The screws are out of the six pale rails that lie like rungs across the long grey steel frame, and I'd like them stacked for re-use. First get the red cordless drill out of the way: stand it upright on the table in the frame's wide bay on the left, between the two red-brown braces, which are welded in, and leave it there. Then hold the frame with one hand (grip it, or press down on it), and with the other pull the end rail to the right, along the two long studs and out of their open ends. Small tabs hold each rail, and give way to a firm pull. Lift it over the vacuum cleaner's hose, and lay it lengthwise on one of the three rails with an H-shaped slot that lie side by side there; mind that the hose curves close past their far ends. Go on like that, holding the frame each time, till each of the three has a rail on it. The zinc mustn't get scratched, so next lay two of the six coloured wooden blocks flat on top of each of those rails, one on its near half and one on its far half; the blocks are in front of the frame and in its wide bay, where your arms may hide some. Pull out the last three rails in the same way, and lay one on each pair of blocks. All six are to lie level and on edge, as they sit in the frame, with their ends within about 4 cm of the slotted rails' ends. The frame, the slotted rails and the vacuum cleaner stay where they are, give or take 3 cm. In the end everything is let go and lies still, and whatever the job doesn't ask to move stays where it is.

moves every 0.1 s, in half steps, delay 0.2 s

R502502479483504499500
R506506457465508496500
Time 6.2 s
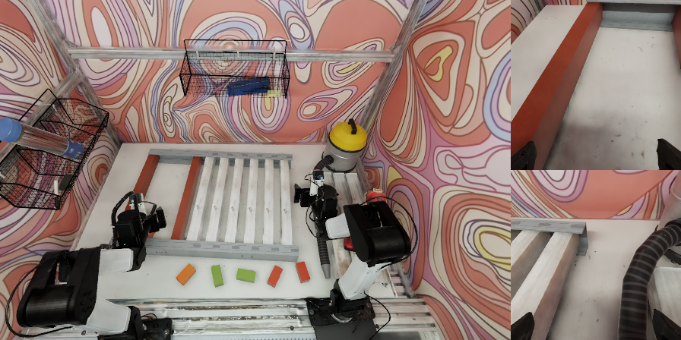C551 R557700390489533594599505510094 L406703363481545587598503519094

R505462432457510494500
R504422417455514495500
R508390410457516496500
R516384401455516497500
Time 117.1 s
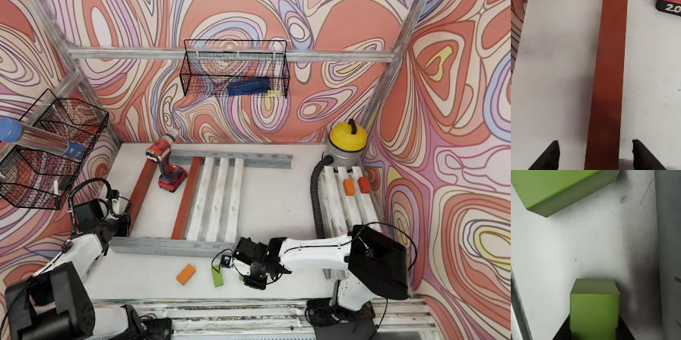C551 R501714308471596505519500598029 L386702353483574566598516507057

R619396512498546492490
R648402520497560490490
R666414525497568490490
R670424524497570490490
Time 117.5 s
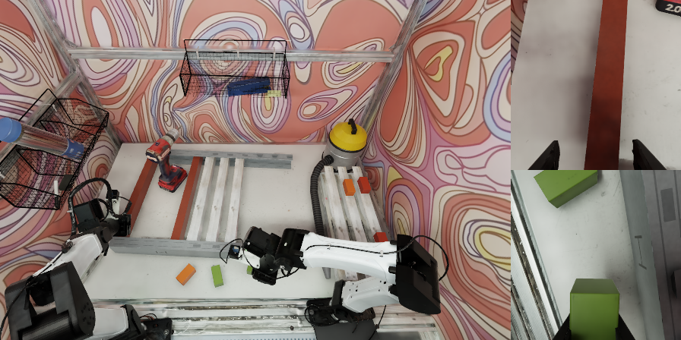C551 R512698309470595509533501594029 L386702353483574566598516507057

R670434522498568492490
R665440521496566495490
R662450524499562498490
R654456527502554501490
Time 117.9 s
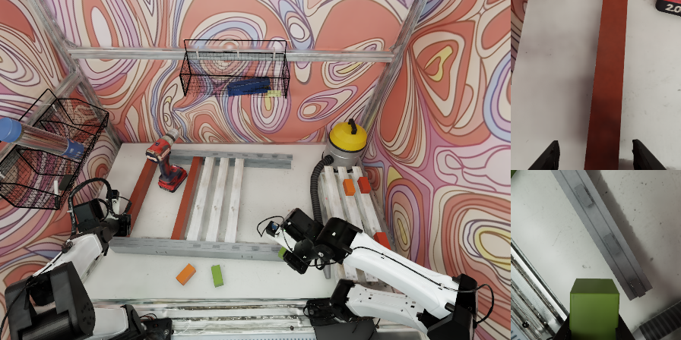C551 R537686315475595521566501575029 L386702353483574566598516507057

R656468526504554501490
R654474527504554501490
R660488531506558498490
R665496540510560497490
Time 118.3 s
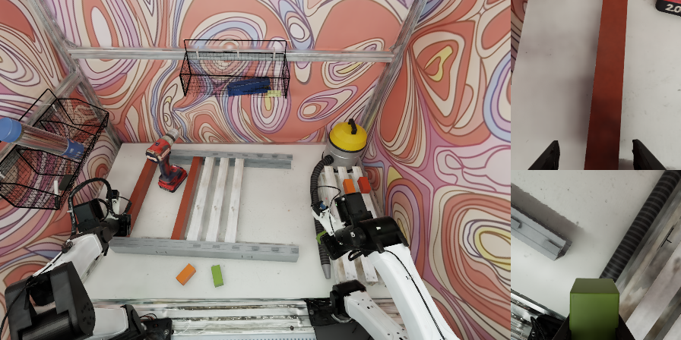C551 R566681322488594532593499538029 L386702353483574566598516507057

R643520538510550497490
R625536542513542496490
R568546525510522497490
R528552508504510501490
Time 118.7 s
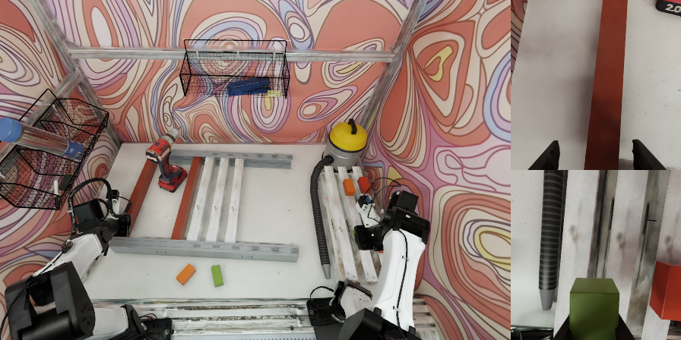C551 R591685326500595532600500503029 L386702353483574566598516507057

R506528505506502500490
R502510506506500500490
R502496508508500500490
R502494506506502500490
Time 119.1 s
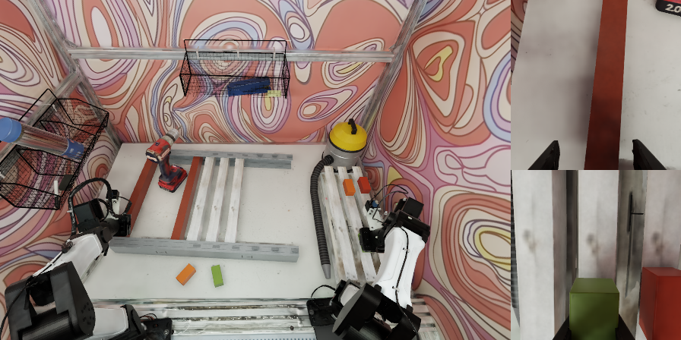C551 R594692326500595531600500499029 L386702353483574566598516507057

R501494504506502500490
R501496502
R501496502
hold
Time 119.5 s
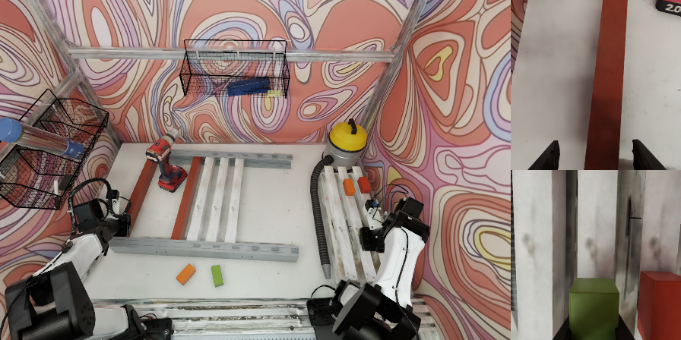C551 R594692327500595532600500499029 L386702353483574566598516507057

hold
hold
hold
hold
